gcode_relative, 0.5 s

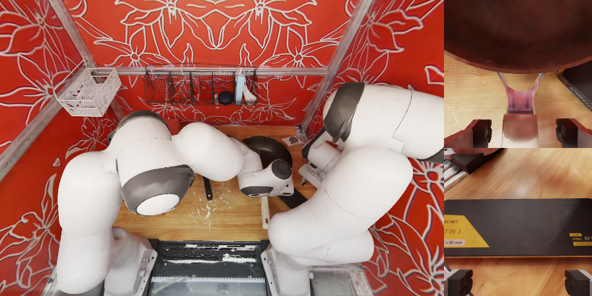R 265 -475 70, -24 30 -93, 78 62 0, 78. L 240 -246 93, 17 -1 -99, -7 -100 0, 56. Camera -121 -51 876, 62 0 -78, 1 -100 0

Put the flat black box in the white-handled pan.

T2 G91 G1 X-31.8 Y-65.9 Z3.5 A-0.2 B-0.3 C-29.0 S54.0
